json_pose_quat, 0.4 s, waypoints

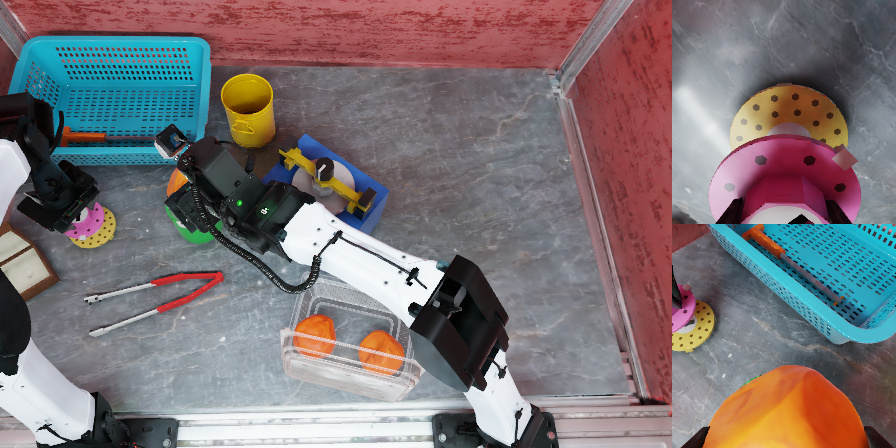R 372 182 164, 52 58 -63, 75 -66 1, 65. L 358 390 76, 4 6 -100, 85 -53 0, 36. Camera 13 2 851, 39 -6 -92, -2 -100 6
{"right": {"position": [0.372, 0.182, 0.164], "rotation": [0.174, -0.822, -0.373, -0.393], "gripper": 0.065}, "left": {"position": [0.358, 0.390, 0.076], "rotation": [0.016, -0.873, -0.486, -0.033], "gripper": 0.036}}

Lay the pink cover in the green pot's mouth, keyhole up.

{"right": {"position": [0.370, 0.194, 0.152], "rotation": [0.180, -0.815, -0.375, -0.402], "gripper": 0.063}, "left": {"gripper": 0.033}}
